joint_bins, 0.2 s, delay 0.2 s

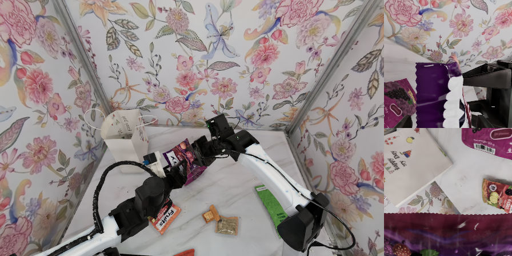R joints 36 110 114 -55 -29 88, 347 51 266, 15 72 -67, -60 -47 -64, 43. L joints -48 60 42 7 -28 -47, 296 91 280, 93 -33 -17, -14 -74 66, 64. Camera -44 23 834, 69 3 -72, 5 -100 0

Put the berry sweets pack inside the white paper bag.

128 128 128 128 128 128 111 127 128 128 129 126 128 150
